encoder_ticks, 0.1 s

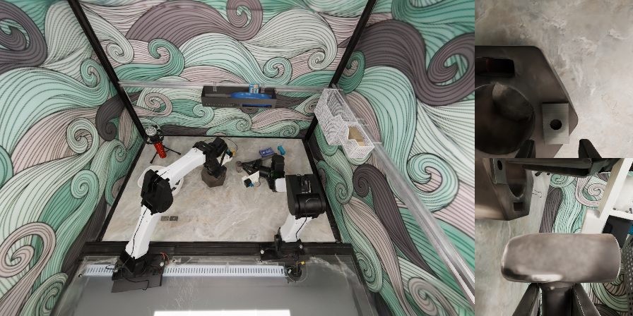R joints -3 97 36 41 -57 -103, 384 -182 155, 55 81 -19, 16 12 98, 20. L joints -42 135 126 -67 2 9, 380 -44 107, 15 -19 -97, -78 -62 0, 34. Camera -146 -61 882, 62 -10 -77, -12 -99 3
2011,3153,2458,2515,1401,873,20,1566,3586,3483,1284,2074,2154,34

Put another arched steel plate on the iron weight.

2011,3153,2458,2515,1402,873,0,1566,3594,3491,1278,2073,2154,33
